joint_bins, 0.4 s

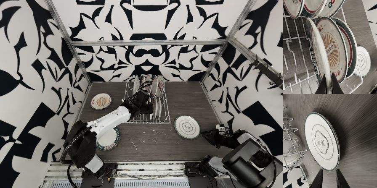R joints -55 75 34 -57 -46 -12, 185 -358 72, 53 48 -70, -51 -48 -72, 21. L joints -39 95 72 -22 7 -34, 334 -7 164, 43 -53 -73, -27 -85 46, 5. Camera -53 68 803, 63 -1 -78, -1 -100 1

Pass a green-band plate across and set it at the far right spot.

128 128 128 128 128 128 62 127 129 167 89 124 137 0
